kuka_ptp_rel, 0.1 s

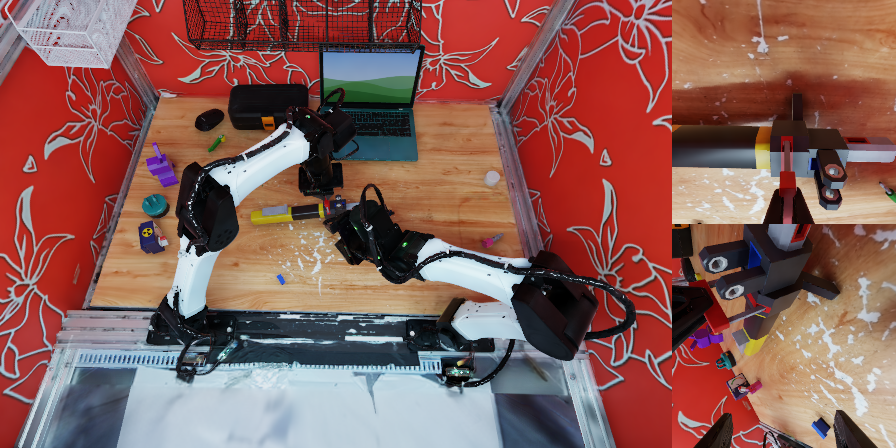R joints 52 72 33 0 -1 97, 214 -26 102, 46 62 -64, -49 -42 -76, 62. L joints -42 124 115 -76 5 -46, 315 -2 110, 1 -12 -99, 7 -99 12, 8. Camera -154 -33 869, 46 0 -89, 2 -100 1

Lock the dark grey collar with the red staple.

R: GRIP(62.5)
L: PTP_REL {A1 -0.08, A2 0.07, A3 -1.20, A4 1.23, A5 0.00, A6 -0.08}
L: GRIP(1.8)
